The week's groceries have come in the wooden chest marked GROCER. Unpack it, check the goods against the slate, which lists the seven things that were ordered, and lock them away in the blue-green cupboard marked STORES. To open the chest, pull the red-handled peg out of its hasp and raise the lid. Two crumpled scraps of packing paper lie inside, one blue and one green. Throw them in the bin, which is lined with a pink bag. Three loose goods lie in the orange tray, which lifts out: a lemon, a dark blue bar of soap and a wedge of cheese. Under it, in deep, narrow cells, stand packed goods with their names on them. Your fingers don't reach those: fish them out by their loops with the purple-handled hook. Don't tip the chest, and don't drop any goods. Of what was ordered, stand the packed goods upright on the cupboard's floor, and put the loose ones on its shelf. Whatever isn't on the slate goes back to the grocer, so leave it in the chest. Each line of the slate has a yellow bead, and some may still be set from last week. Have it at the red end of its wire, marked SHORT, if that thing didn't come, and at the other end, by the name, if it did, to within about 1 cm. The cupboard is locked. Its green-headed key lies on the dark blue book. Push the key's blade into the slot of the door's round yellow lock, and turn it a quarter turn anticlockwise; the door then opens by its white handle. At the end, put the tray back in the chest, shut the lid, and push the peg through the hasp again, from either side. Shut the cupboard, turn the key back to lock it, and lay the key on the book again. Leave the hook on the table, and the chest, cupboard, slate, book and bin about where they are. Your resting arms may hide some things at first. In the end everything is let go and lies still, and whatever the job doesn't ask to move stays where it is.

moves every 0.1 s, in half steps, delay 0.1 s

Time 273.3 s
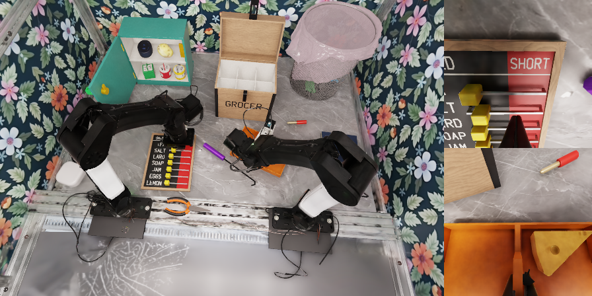C563 R543705357530573561590500457007 L470708354501600501600499495000

L504512502
L500512500
L500512500
L500510500
L500506502
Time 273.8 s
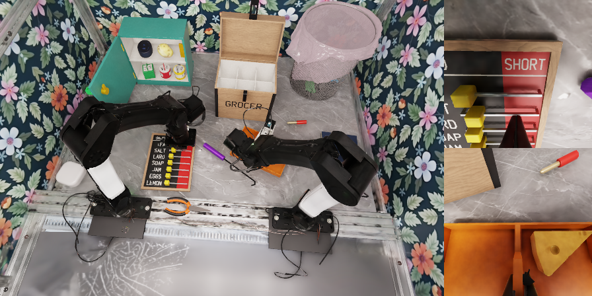C563 R543705357530573561590500457007 L470710354500600499600500496000

hold
hold
hold
R500478500
R500458500
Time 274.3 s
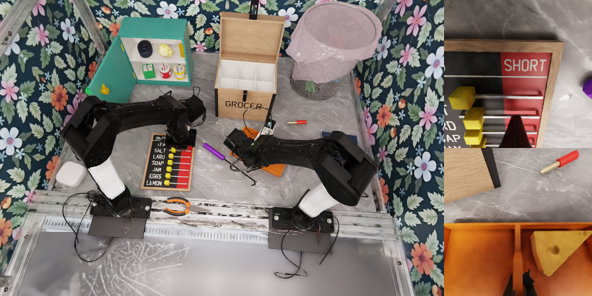C563 R543705357530573561590499457007 L470710354500600500600500496000

R490434503500488500494
R482414507504476502494
R471404514508464504494 L500476500
R463402518510456503494 L500452500
R463400520508458502494 L480452499
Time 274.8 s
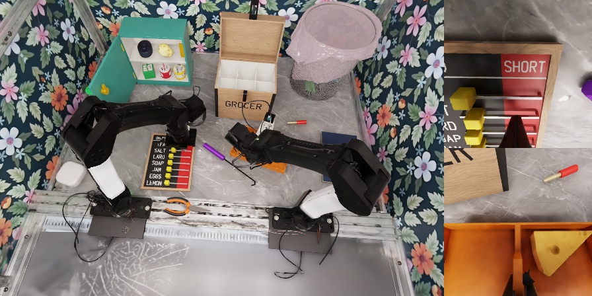C563 R541694356522576561595497470007 L471708355500600500600500496000

R463396520508462502494 L458462495
R467396522510468503494 L441474490
R473392522512478505494 L429486490
R481388519512486503494 L425496489496504502500
R483384519514492505494 L425500487496504502500
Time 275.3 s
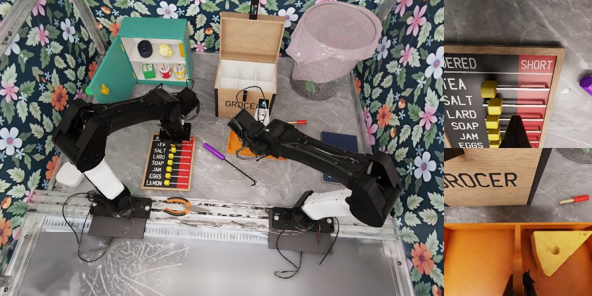C563 R536679358511577563599496488007 L464704356500600501600500498000

R485382519514496505494 L443506487496506502500
R489388517512498505494 L459512488498506500500
R489396517512500503494 L471516488498506500500
R493424514510500503494 L479514491
R495436512510502501494 L488510495
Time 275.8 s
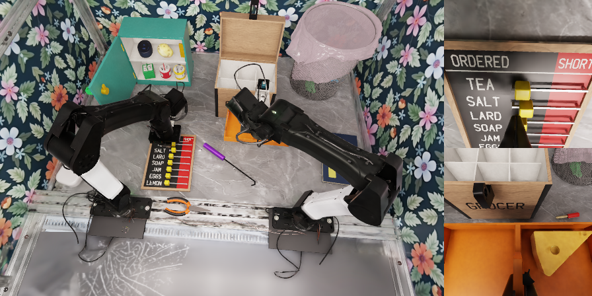C563 R533660361508575565600498491007 L456706355499600499600501497000

R497440512510502501494 L492512496
R491436515512502503494 L492514494
R493436516516502507494 L492514494
R495442514516502507494 L494512494
R495448516514502507494 L492512494
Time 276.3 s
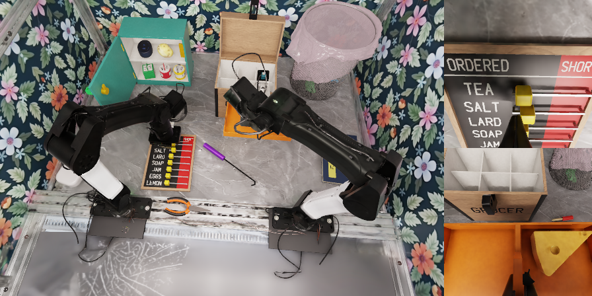C563 R533654360509576564599495491007 L457708356500600501600500496000

R493448518514502507494 L492514493
R491450519516502507494 L491514491
R491452517516502507494 L489516489
R493452516516502507494 L489516489
R495456516516504507494 L489516489
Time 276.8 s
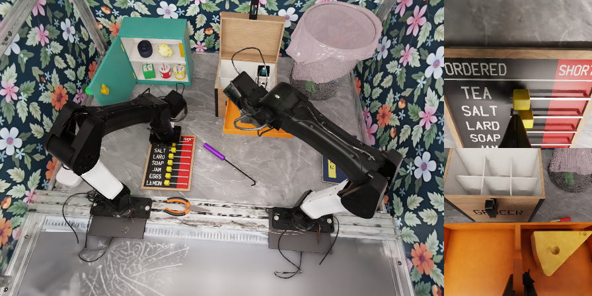C563 R533651361510576564599495491007 L457708356500600502600500496000

R495462516516504507494 L489514489
R495466516516504507494 L489512489
R495466518516504507494 L489510489
R493466518517504509494 L489510489
R493464518519504509494 L491508491
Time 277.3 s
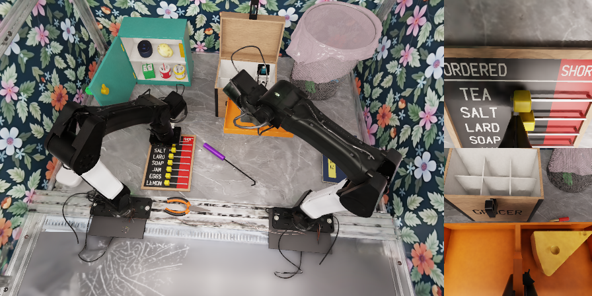C563 R533650361510576564599494491007 L457710355500600501600500496000

R493468518517504509494 L494504494
R495474514514502507494 L496502498
R497480510512502505494
R498486506508500504494
R500490502
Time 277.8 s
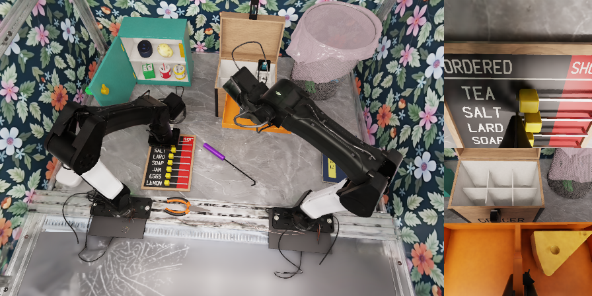C563 R532647363509572568599498489007 L456710355499600500600501495000

R502494498
R502498496
hold
R500504498
R500506498
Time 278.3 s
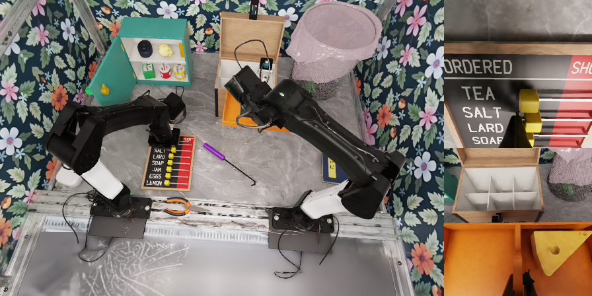C563 R532645363508571570599499489007 L456710355499600500600501495000

R500506498
R500506498
R500506498
R500506498
R500506498
R500506498 L506498500
R500506498 L512496499
R500504498 L518496499
L524496501
L534496500
L542496503
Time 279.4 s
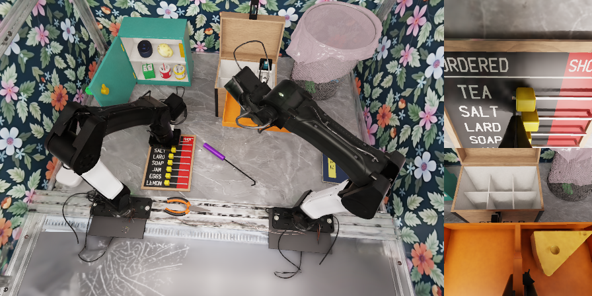C563 R533646363508571570599499490007 L457711354499600499600501495000

R495502520 L546494505
R493502543 L546494505
R490500563 L546494503
R485500575496500502494 L546494503
R477494578 L546494503
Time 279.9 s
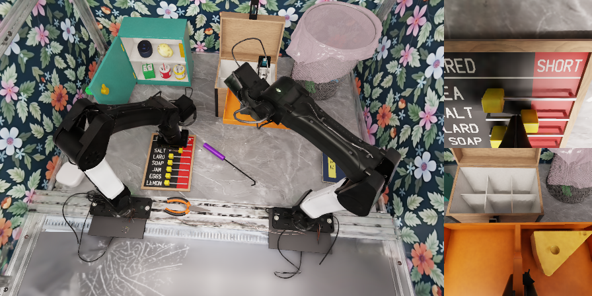C563 R533647369511572568599495489007 L465711354500600499600500494000

R475490576500496506494 L546494503
R474492574500496508494 L534494502
R476492574500496506494 L522494503
R479492575498496508494 L512494501
R479492577500496508494 L510494501
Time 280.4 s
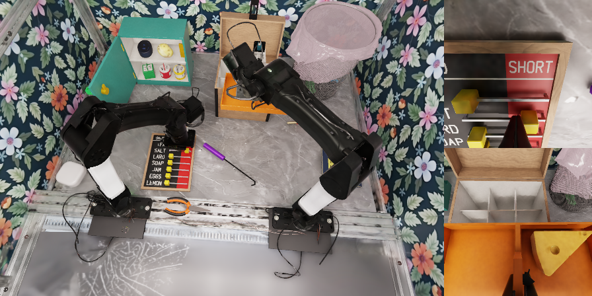C563 R530647382512573567599495489007 L469711354500600500600500495000

R479492577500496508494 L510494501
R479494577500496506494 L510494501
R479494577500496506494 L506472502
R481496577498496506494 L498454502
R483496577498498508494 L481452483
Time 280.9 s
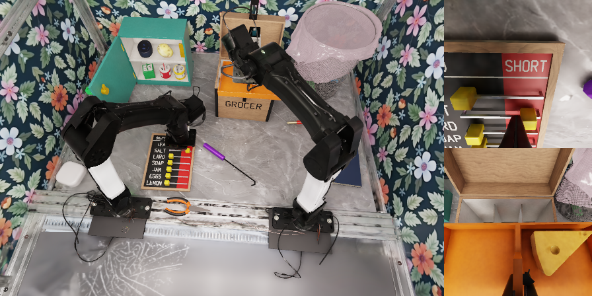C563 R528647396511573567599495489007 L470708355500600500600500496000

R485498575498498508494 L464456462
R488504565496496506494 L448468437
R491508557492496506494 L439484422
R495512542491496509494 L439498416
R496516530491498509494 L441502417
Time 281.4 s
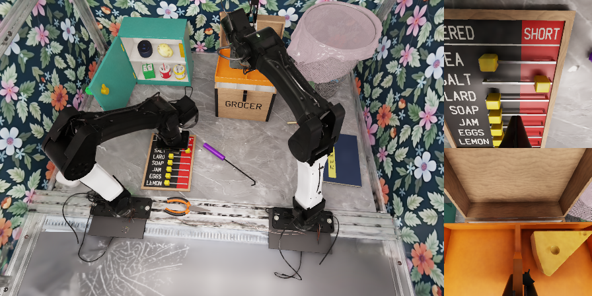C563 R526647409509574567599497489007 L463703345500600500600500495000

R499520518489498511494 L445502425
R499518516491498511494 L450502433
R497516516493498510494 L457502445
R499514516493498512494 L465512454
R497516516493498512494 L472520464
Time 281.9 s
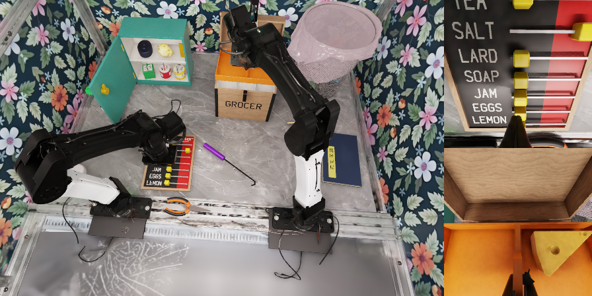C563 R526651410508577563599499489007 L455703333501600501600499495000

R497514516493498512494 L476524469
R497512512495500510494 L485518481
R497510512495500510494 L493516490
R497508510495500510494 L500516498
R499510512495500510494 L500522498
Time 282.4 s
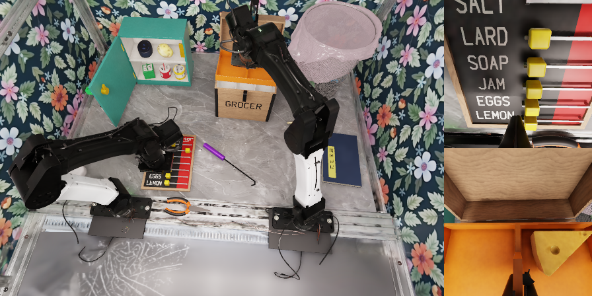C563 R526652411505579561599501490007 L453706329499600499600501496000

R499510512495500510494 L498524498
R499512512495500510494 L498526498
R499510512495500510494 L498524498
R497508510495500510494 L498518498
R497506510497500510494 L498512498
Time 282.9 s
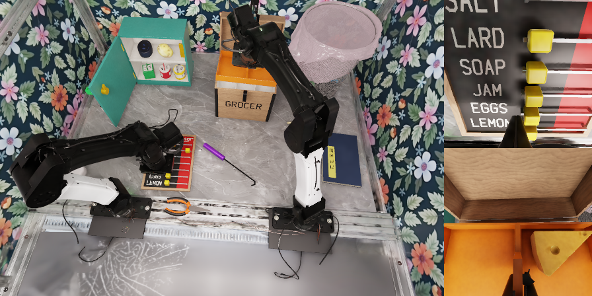C563 R527654412504580560599503490007 L454708329500600500600500496000

R497504510496500508494 L496510498
R497504510498500508494 L494510496
R497504510498500508494 L494508496
R498504508498502506494 L496504498
R496502506
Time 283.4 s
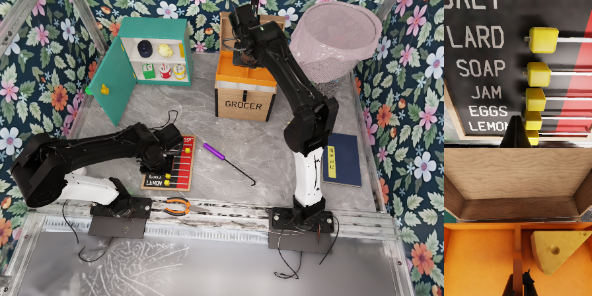C563 R527654412502581559599505490007 L453710329500600500600500496000

R496500504
hold
hold
hold
hold
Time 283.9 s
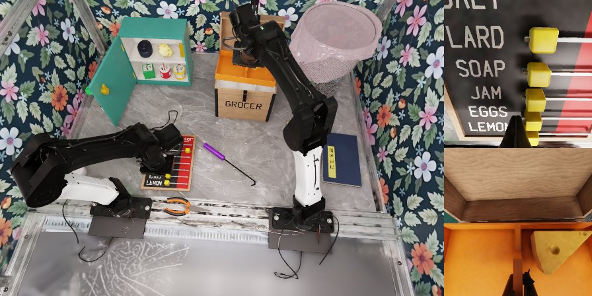C563 R526654413501581558599506489007 L453710329500600500600500496000

R500502498 L504498500
R500508498 L508496500
R500518498 L516496499
R500526498 L522498503
R502524498 L532498504
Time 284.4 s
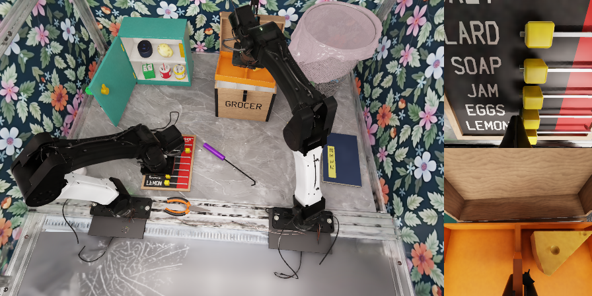C563 R526658413502582556599505489007 L454710328499600499600501494000

R500512500506500502494 L545494509
R498494500508498504494 L553490511504498496500
R498480498510498505494 L557490513504496494500
R500472498510498505494 L555490513504496494500
R500472500510498505494 L555492511504496494500
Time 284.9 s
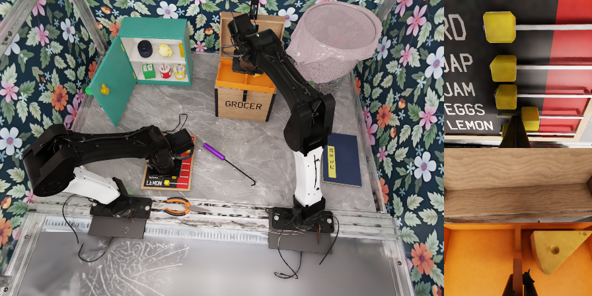C563 R527663413504583556599504488007 L461711327497600498600503494000

R504474504508498504494 L557492511504496494500
R508474507508498504494 L557492511504496494500
R513474509508498504494 L543490509504496496500
R515474509508498504494 L531490510504496496500
R512474507508498504494 L519490511502496496500
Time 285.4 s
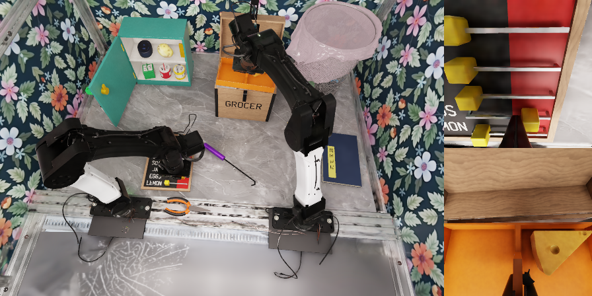C563 R527663414502583556599505488007 L467711327498600499600502494000

R512476505506498502494 L515492511
R510480501508498500494 L515492509
R510482499510498497494 L515492509
R508488498514498493494 L512494507
R508494498515498491494 L506496506
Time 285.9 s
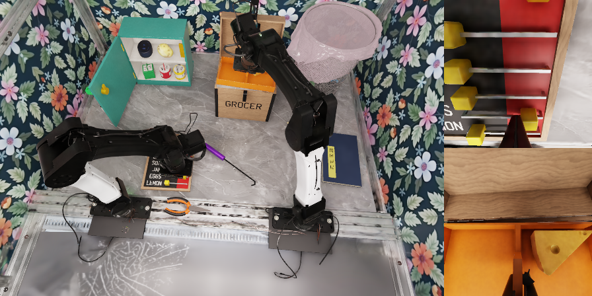C563 R528663414501582557599506489007 L469710328499600500600501495000

R506502496517498487494
R510504495519502485494
R510494497519502487494
R510494497517502489494
R510496495515502489494
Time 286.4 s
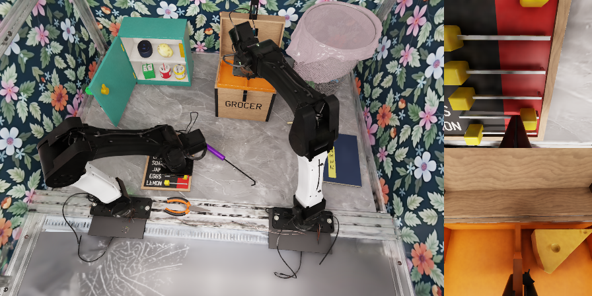C563 R527666414504578562599503490007 L469710328499600500600501495000

R508500496515502487494
R506502496511502487494
R506506494509502489494
R506504496507502492494
R506502496506500494494
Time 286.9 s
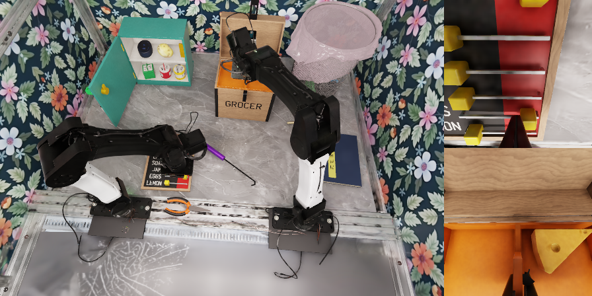C563 R527667413507575566599500490007 L469710328499600500600501495000

R506502496504500494494
R508502496504500494494
R508502496504500494494
R508502496504500494494
R506502496504502494494
R508500496502502494494
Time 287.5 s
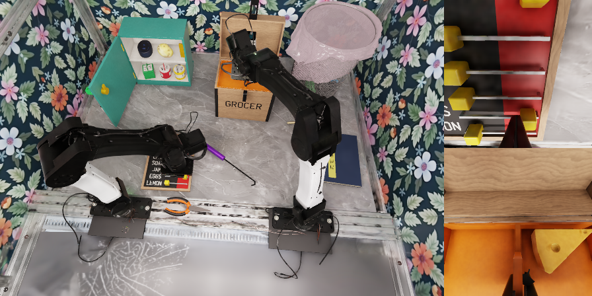C563 R527667413507574567599500490007 L469710328499600500600501495000

R508500496
R506500498
R506500498
R508500498
R506500498
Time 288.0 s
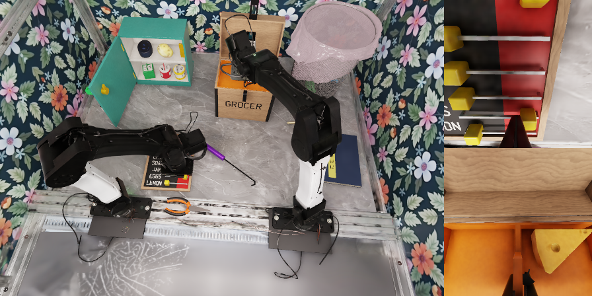C563 R527667413508573568599499490007 L469710328499600500600501495000

R506502498
R506502498498500498540 L496478498500500500509
R506502498498500498540 L492454498500500500509
R502502496498500500531 L475444514508490494508
R494504494496496504506 L460444529513478487500
R492504496496496504500 L436458538519468487500
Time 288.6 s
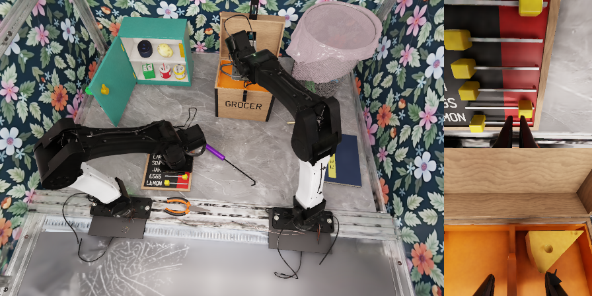C563 R529667413512572568599495488049 L469702331505600503600495500007

R492504496496496506500 L426476541519464489500
R490502497498496506500 L420488541519462491500
R490502499498496506500 L425488547523460489500
R491480489 L429486550525462486500
R493458482 L433486552527462486500
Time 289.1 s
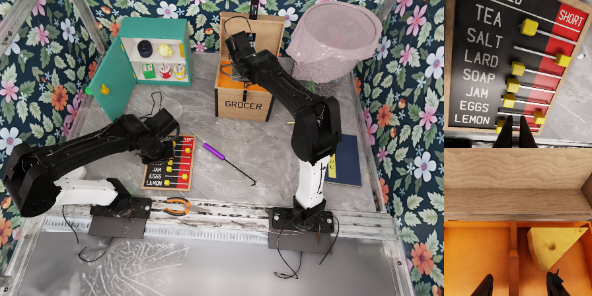C563 R528668413510574567599496490050 L455697340513598516595483526007

R495436478504500502500 L437488552529462486500
R493420478508500502500 L439488550529464486500
R491414485514500501500 L441488550529464486500
R493420490518502501500 L441488550531464486500
R500430508526504498500 L445488545531466484500
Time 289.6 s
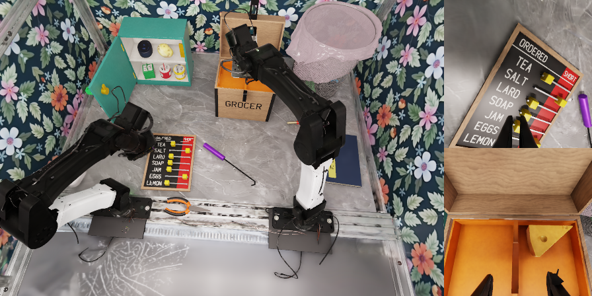C563 R527657409507572569600498492050 L441694349514592536581468550007

R503436524534504496500 L447488543531466484500
R504436538542504495500 L446486541533466484500
R501438544546502495500 L446486541533466486500
R499436550548502495500 L444484539533466486500
R499432552550502495500 L444482541535464486500
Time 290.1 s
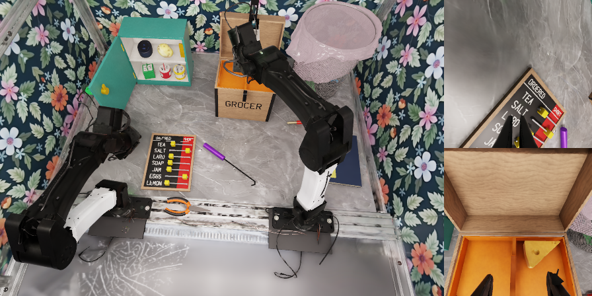C563 R528650412509559580600497491050 L428692355510584553561453564007

R501426554552504497500 L444480541537464486500
R503422552554504499500 L444478539539464486500
R505418552554504499500 L440474540541464483500
R505414550556504499500 L438470542541464485500
R507410550556504501500 L438466540543466485500
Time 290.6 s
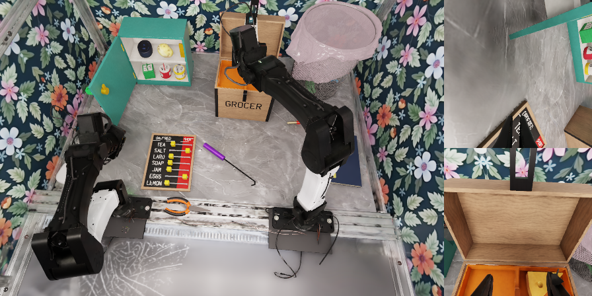C563 R527643420508538592600495493050 L414691359499574567536438569007

R511410549556504501500 L438460540545468485500
R513412547556504503500 L436456538549468485500
R511416545554504501500 L436452538551470487500
R507424548552504501500 L436444540555474489500
R505432550550504501500 L434436542557478488500
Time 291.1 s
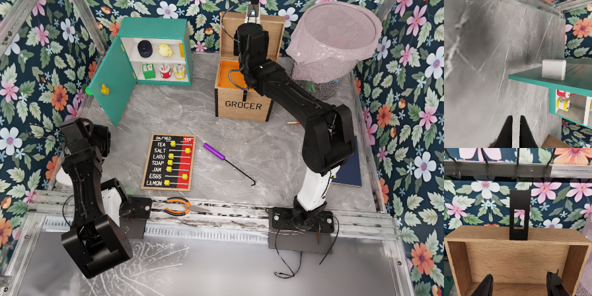C563 R529630426508511599600497492050 L401688362487560579511422561007

R503448556546504499500 L437424544561484488500
R502456560544502497500 L441416544563490488500
R501460556536502500500 L457412547566506490500
R499454548530500502500 L469406550566518494500
R499450542524498505500 L491406551564534500500
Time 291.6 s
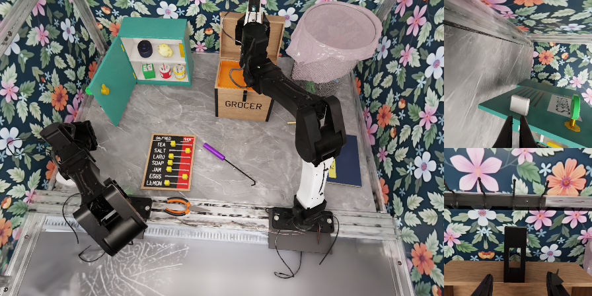C563 R530627436511493599599495489050 L387681368483538591492408538007

R498456540518498505500 L507404550560542506500
R496472532514498505500 L518418535549538511500
R496490532508498504500 L526418528545538517500
R494500532506498502500 L526424524539536518500
R494498536506498502500 L523436523535534516500
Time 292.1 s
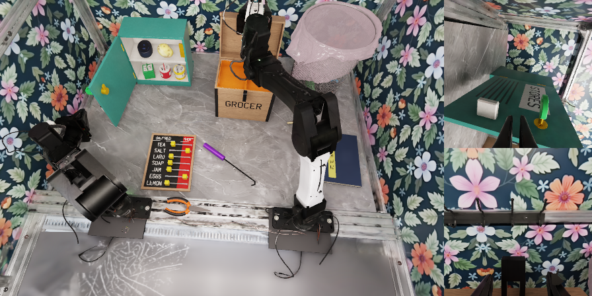C563 R531621440511487599599498489050 L387675375503519598490402519007

R496500530 L519440515529526516500
R496502528 L515436513529524518500
R496504526 L515436513527522518500
R494504530 L513446515525524517500
R496508530 L515450515525524517500
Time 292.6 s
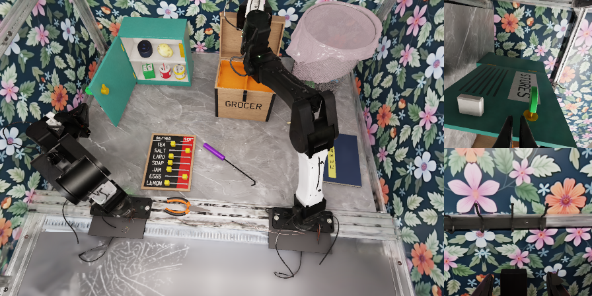C563 R531619443511485598599498489050 L389671378517510598491401511007

R496510530 L515452513525522517500
R496512526 L514454507521516517500
R493510520 L514456503519512517500
R493510518 L512460501515508517500
R493510516 L508468502513504513500
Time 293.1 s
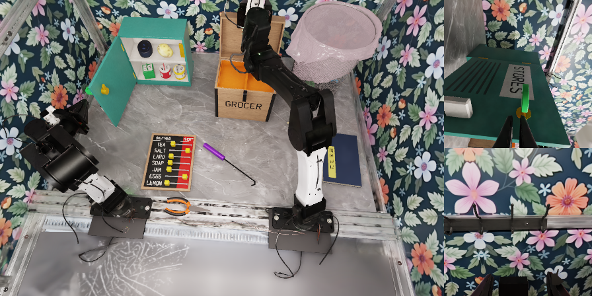C563 R531619444511486598599498489050 L390669379525504597493400506007

R493508516 L506474502511502513500
R493508516 L506474502511502511500
R495508514 L504476500511502511500
R498506508 L504480500509502509500
R500496502 L502486500504500506500
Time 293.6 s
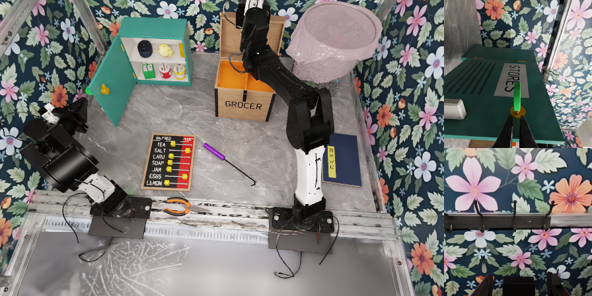C563 R530622447510487599599497489050 L391666379525501597497400502007

R502490500 L502494500
R502488498
R500490498
R500494498
hold
